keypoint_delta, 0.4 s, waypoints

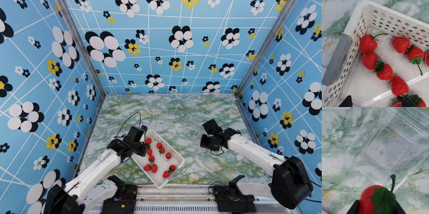R 258 796 356, -9 96 28, 94 17 -29, 37. L -109 760 330, 24 88 42, 92 -6 -40, 58. Camera 885, -1 77 63, 100 1 0

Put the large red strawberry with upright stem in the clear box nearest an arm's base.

R514490506488486519479495527 L505504495493506489501507485
